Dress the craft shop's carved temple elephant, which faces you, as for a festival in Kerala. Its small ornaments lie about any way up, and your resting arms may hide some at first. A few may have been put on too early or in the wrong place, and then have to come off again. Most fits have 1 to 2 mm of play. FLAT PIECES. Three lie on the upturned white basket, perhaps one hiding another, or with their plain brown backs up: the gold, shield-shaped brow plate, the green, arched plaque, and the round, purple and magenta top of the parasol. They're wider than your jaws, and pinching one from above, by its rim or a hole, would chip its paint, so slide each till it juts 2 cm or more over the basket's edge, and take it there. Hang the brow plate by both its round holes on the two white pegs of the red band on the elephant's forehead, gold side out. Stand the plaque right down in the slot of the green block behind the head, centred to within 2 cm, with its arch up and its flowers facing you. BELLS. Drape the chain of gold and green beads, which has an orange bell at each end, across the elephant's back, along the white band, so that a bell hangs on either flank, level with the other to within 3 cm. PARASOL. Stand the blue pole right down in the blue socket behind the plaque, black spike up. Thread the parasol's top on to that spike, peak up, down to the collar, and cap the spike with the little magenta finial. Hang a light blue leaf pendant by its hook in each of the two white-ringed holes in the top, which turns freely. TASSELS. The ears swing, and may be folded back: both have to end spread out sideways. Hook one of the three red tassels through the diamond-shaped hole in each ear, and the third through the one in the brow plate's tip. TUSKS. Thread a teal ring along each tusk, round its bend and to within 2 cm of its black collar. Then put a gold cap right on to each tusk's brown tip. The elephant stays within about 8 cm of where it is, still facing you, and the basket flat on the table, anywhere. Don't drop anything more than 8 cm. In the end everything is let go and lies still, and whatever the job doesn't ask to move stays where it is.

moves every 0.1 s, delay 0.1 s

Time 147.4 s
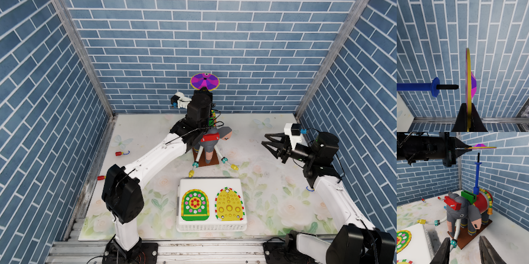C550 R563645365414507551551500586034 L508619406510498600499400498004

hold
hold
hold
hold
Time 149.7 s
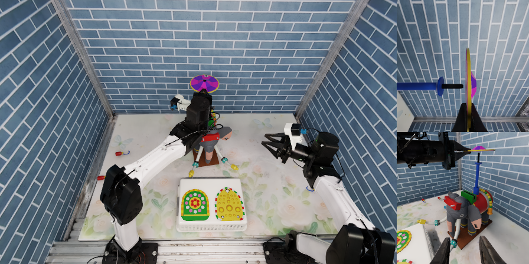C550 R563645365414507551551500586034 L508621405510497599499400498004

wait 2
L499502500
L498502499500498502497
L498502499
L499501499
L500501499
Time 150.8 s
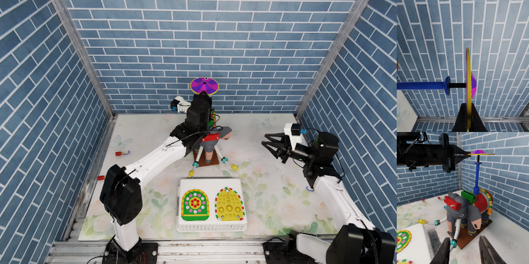C550 R563645365414507551551500586034 L508625405511499599500400499004

L500503499
hold
L500500498
L500501498
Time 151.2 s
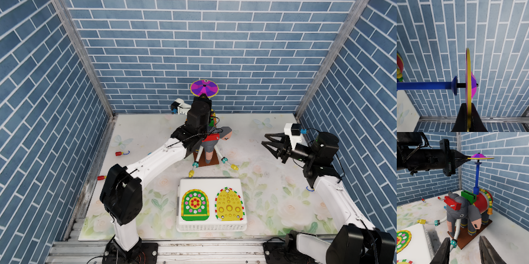C550 R563645365414507551551500586034 L508627405511499599500400499004

hold
L501502499
L501501499
L501503500
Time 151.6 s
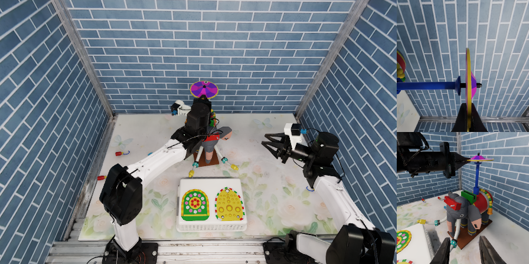C550 R563645365414507551551500586034 L508629405511499599500400499004

L500504500
L501505500501499501497
L501507500
L501506501
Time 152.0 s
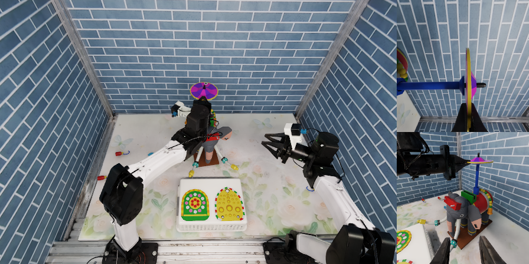C550 R563645365414507551551500586034 L507631405511499599500400499004

L501503501500500500497
L502501500500501499497
L502501500
L502501500
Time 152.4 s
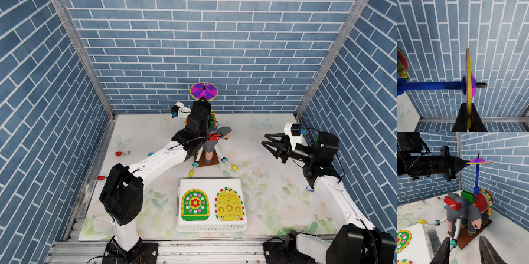C550 R563645365414507551551500586034 L508631405511498599499400498004

L502501500
L502501500
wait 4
R513511508490510503500 L501501500500500500535
R527522517481519505500 L501501500500500500535
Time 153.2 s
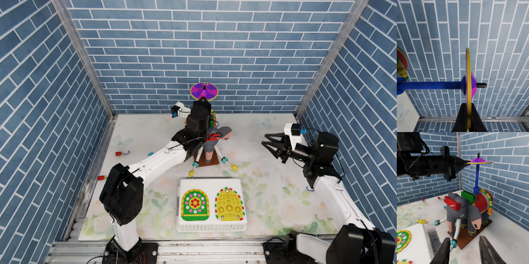C550 R563645365415507552552500585034 L508631405511498599499400498014

R547538519474529506500 L501501500500500500524
R559551517471535505500 L501501499
R566562513471537501500 L500499486
R567567511473536496500 L499497472501499501500
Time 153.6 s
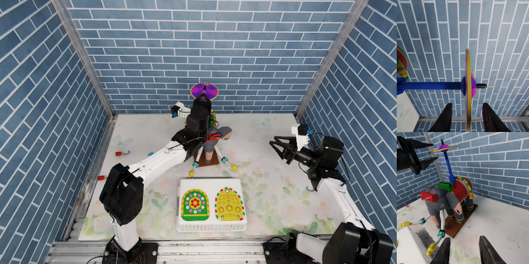C550 R581657371435519573576522562034 L508631405511498599499400498037

R567561512475534491500 L501503462499505510500
R567557515476532488500 L502506458499510518500
R565557518474529486500 L490517466498515533500
R565554522474526484500 L480531473496518545500
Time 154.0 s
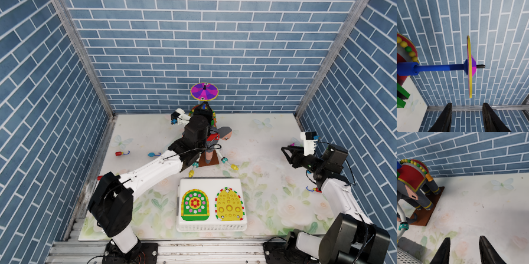C550 R600676375463544582592528527034 L508632391520500598509400498037

R557552528473522483500 L474544471495524556500
R549554531472519482500 L473552465495529562500
R544553536472518483500 L474555455496535564500
R541550538472517485500 L476557448497540563500
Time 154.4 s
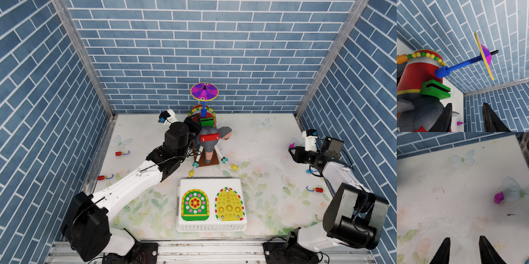C550 R616693386487570570598518501034 L497642381537518591556417493037

R538543536476515486500 L473559444500544559500
R535536531479513487500 L472561441501547556500
R526527523484510490500 L470559439503548548500
R519521519488507492500 L471556437505549542500
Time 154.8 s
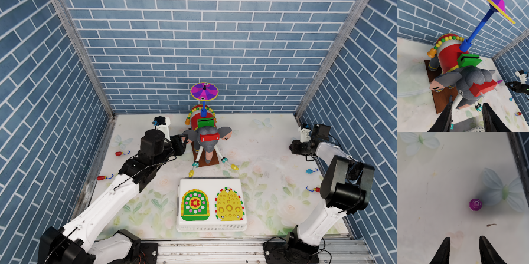C550 R627705399504584554599504487034 L484655366553540575582455465037

R511514514492505495500 L471553437509547533500
R506510512495503497500 L472549438511546526500
R501506507497501499500 L472546441515539517500
R499504504 L472542443518534510500
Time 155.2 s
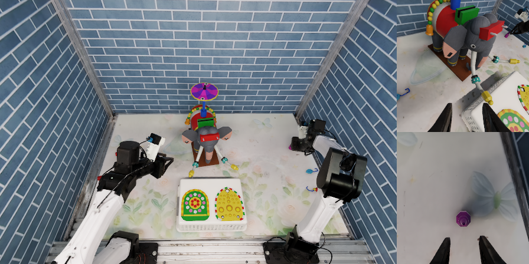C550 R631709403509587549599499484034 L470669351564550559574483434037

R499503502 L474539450519524505500
R499503502 L477533457519516502500
R499502502 L484526467517509500500
R498503502 L488521473514504499500
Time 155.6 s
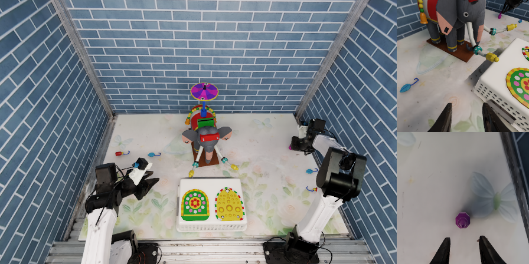C550 R631709403509587549599499484034 L457681339567544560567500426037

R498502501 L493515481509502498500
L494511487504500497500
L499506491501502497500
L503505493499502496500
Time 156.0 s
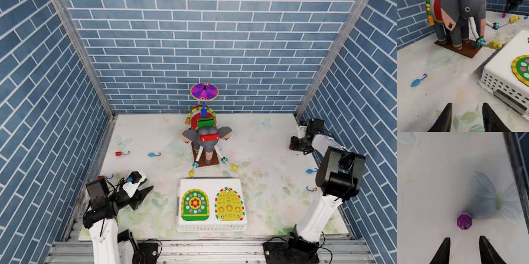C550 R630709403509587548599499484034 L453685336564539567570508429037

L506503494498503496500
L505504494498503496500
L505502495498502496500
L505503495498502496500
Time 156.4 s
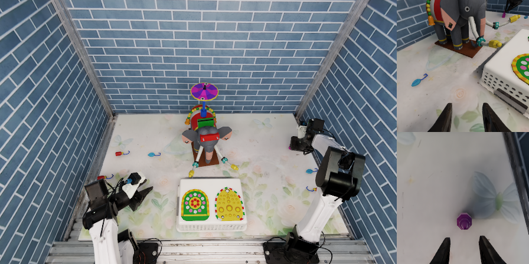C550 R630709403509587548599499484034 L453685336565538566569509428037

L504503496497502496500
L503502497498501497500
L501501498
hold
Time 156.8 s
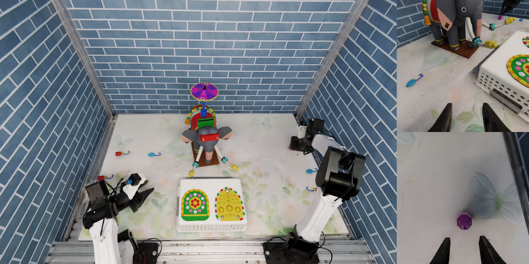C550 R630709403509587548599499484034 L454685335567537564568505426037

hold
hold
hold
R500506510502498500500
R500513519504495500500
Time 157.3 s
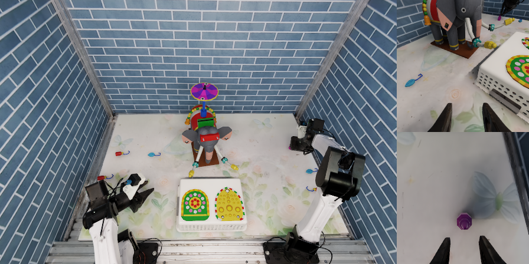C550 R630709403509587548599499484034 L454685334567537564568504427037

R500519521504495500500
R499522519503496500500
R499515514502497500500
R499508513503498500500
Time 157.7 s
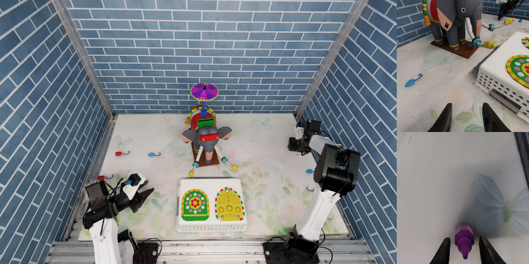C550 R631718407508588547599499485034 L454685334567537564568504427037

R500502508502499499500
R501501503501501499500
hold
hold
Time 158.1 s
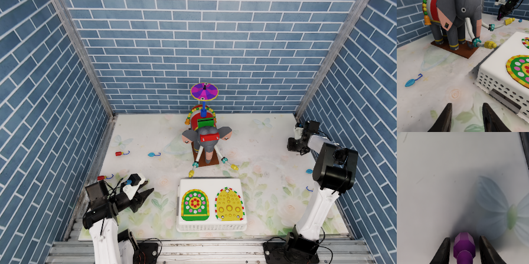C550 R631718408508588548599499484034 L454685334567537564568504427037

hold
R499501502
R499501502
hold
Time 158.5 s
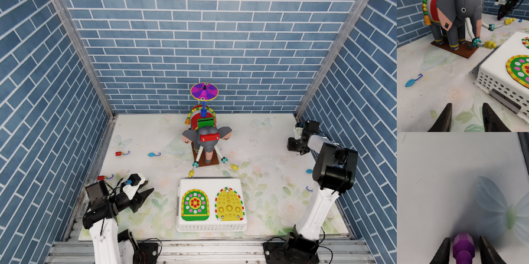C550 R631718408509587548599499484034 L454685334567537564568505427037

hold
hold
hold
hold
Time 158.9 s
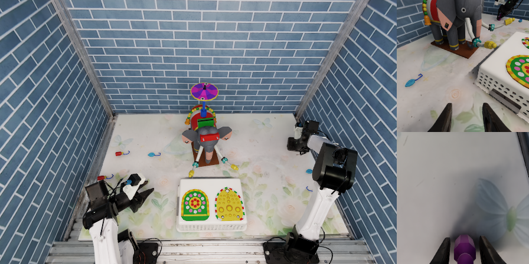C550 R631718409509587548599498484034 L454685334567537564568505427037

hold
R500501498
hold
hold
hold
hold
R500501499
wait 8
R500501499499500500480
R500501499499500500480
R500501499499500500489
R500501499499500500494
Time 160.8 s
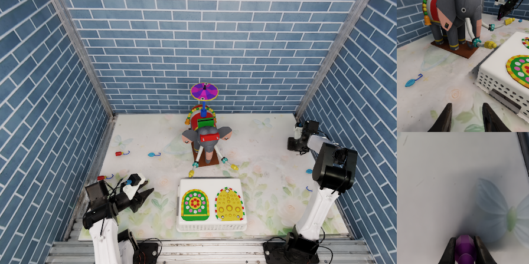C550 R631718409509587548599498484021 L454685334567537564568505427037

R500501499499500500494
R500501499499500500494
R500501499499500500504
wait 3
R500484497
R499468495498500500500
R492464487497500499500
R485461482499501497500
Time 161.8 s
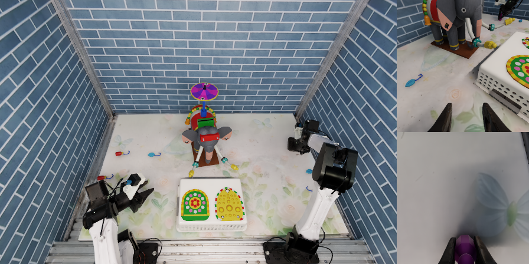C550 R631718406508590543599499484021 L454685334567537564568505427037

R468455473501499495500
R454451466502497494500
R446450460503495495500
R445451458503494495500
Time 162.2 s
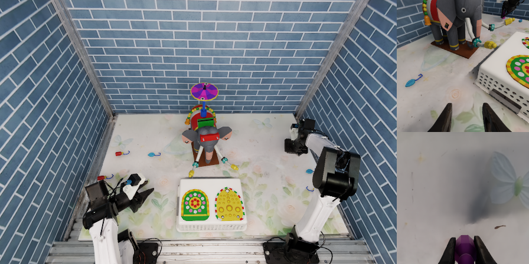C550 R617708396510592539599494489021 L454685334567537564568505427037

R446456453503494496500
R446460451503494496500
R446465448504492497500
R447468447504492498500
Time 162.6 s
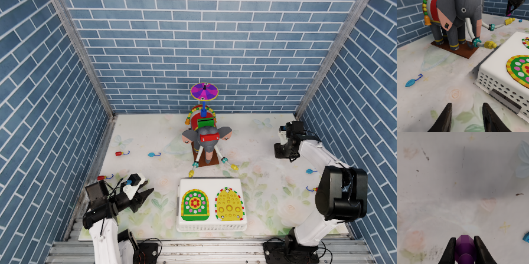C550 R597698380509591539599490501021 L454685334567537564568505427037

R448472447504490500500
R448474447505489501500
R447478448505487502500
R446481447505486503500
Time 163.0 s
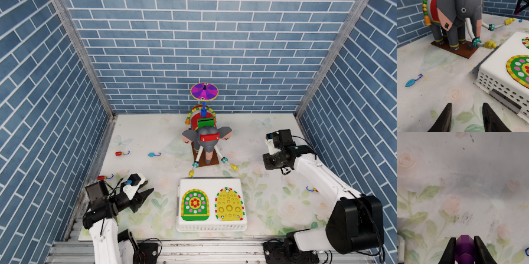C550 R578691363503591542598489517021 L454685334567537564568505427037

R444484450505484504500
R442487453505483505500
R438489458505482507500
R434489463506481509500
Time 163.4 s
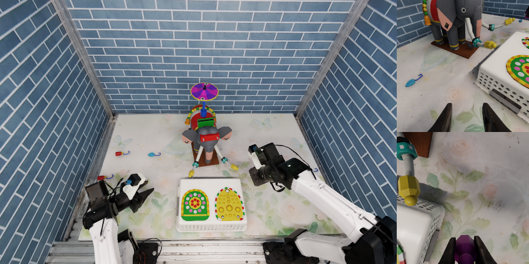C550 R556688347490590543591491540021 L454685334567537564568505427037

R428489469505482510500
R422488474505483511500
R417489479504485511500
R414487484505487511500
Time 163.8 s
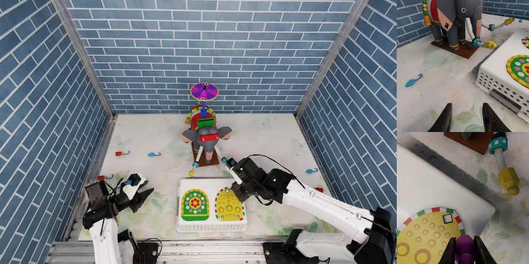C550 R533690334477590537578494562021 L454685334567537564568505427037

R413486487505490511500
R413486489504492511500
R415487493503494510500
R418488495503496509500
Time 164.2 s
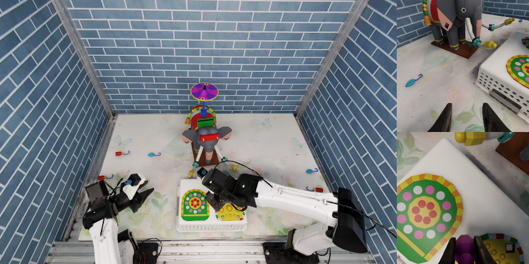C550 R507691328471590532568496573021 L454685334567537564568505427037

R429487498504498510500
R439487500504499510500
R462500502503500508500
R478512503503501507500
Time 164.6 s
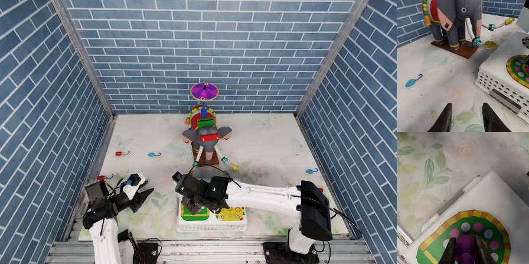C550 R489693326468589531565497576021 L454685334567537564568505427037

R492515502502501505500
R497513501501501504500
R496504500501500504500
R497499499500499504500
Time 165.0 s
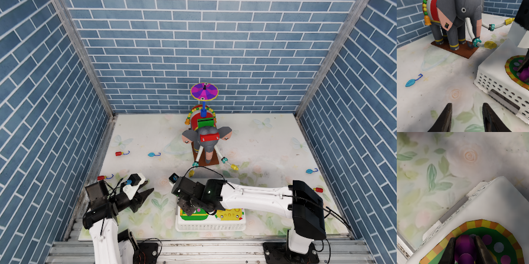C550 R487696327466588533566497575022 L454685334567537564568505427037

R498500498
R499500498
R499500498
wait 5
R499499499500500502516
R499499499500500502516
